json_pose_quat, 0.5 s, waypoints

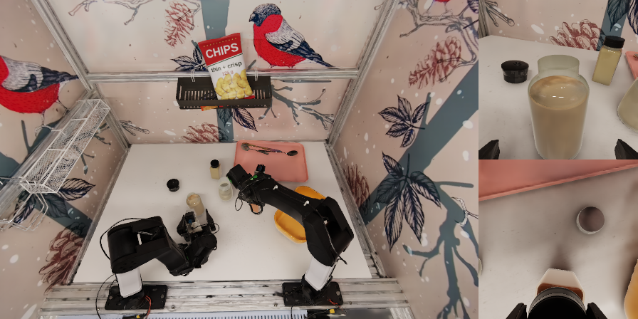R 332 -124 115, 46 -18 -87, -35 -94 1, 43. L 272 122 70, 97 21 -14, 22 -97 8, 86. Camera -124 -55 883, 65 0 -76, -2 -100 -1
{"right": {"position": [0.332, -0.124, 0.115], "rotation": [0.050, 0.952, -0.171, 0.248], "gripper": 0.043}, "left": {"position": [0.272, 0.122, 0.070], "rotation": [0.045, -0.748, -0.110, -0.653], "gripper": 0.086}}

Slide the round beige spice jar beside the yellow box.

{"right": {"position": [0.340, -0.171, 0.200], "rotation": [0.047, 0.937, -0.225, 0.264], "gripper": 0.029}, "left": {"position": [0.273, 0.122, 0.071], "rotation": [0.045, -0.748, -0.109, -0.653], "gripper": 0.088}}
